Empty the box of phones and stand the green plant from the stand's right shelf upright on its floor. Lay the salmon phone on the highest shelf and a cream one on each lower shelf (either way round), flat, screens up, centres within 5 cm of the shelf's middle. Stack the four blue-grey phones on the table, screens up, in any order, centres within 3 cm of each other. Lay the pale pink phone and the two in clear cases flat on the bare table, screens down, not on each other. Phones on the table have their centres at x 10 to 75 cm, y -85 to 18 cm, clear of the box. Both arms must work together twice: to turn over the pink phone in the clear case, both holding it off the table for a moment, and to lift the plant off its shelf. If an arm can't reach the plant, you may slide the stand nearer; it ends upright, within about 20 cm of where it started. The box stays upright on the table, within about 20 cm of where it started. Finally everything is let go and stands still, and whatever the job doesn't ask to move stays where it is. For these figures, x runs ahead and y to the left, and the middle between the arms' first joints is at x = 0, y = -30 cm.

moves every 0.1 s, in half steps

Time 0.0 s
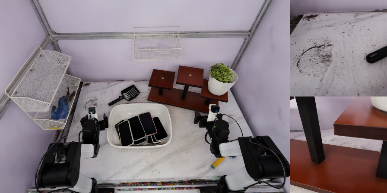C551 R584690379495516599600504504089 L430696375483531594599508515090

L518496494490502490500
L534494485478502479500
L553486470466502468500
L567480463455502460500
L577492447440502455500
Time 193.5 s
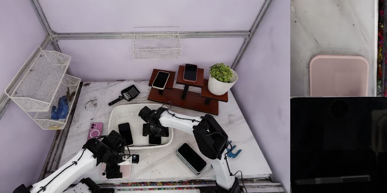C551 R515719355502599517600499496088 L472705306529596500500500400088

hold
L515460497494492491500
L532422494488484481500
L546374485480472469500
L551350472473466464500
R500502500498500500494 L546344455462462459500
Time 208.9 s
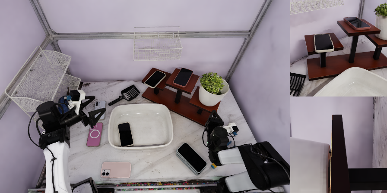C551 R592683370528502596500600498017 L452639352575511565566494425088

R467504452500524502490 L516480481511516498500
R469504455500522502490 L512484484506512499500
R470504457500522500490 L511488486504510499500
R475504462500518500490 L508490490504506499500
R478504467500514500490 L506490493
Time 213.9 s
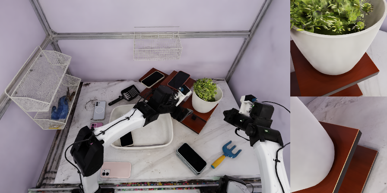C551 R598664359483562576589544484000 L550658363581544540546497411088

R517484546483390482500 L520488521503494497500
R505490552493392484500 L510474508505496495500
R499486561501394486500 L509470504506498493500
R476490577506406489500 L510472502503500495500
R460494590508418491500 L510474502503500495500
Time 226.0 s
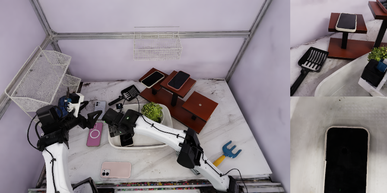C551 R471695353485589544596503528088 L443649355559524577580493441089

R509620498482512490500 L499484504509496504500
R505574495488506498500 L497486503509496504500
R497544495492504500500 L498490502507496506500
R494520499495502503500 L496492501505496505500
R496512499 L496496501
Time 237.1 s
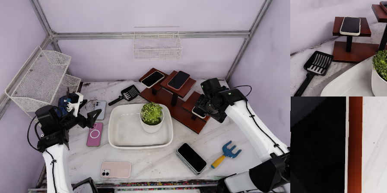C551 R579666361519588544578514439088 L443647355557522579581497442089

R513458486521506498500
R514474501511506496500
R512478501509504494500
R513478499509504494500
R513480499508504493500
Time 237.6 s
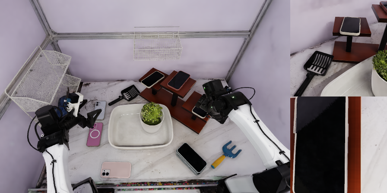C551 R579665361519586548578517439088 L443647355557522579581497442089

R511480496507504495500
R509482496507502497500
R505484495
R503486497
R500492498
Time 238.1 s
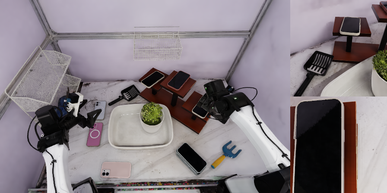C551 R581662360522584550577517438088 L443647355557522579581497442089

hold
hold
hold
hold
hold
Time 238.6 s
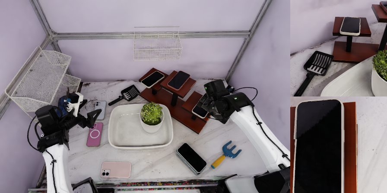C551 R581662360522584550577517438088 L443647355557522579581497442089

hold
hold
hold
hold
hold
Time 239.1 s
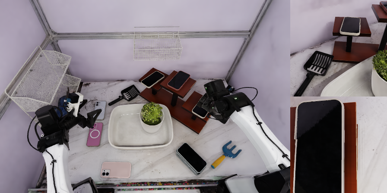C551 R581662360522583551577518438088 L443647355557522579581497442089

hold
hold
hold
hold
hold
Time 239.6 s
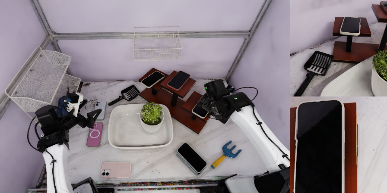C551 R581662360522583551577518438088 L443647355557522579581497442089

done
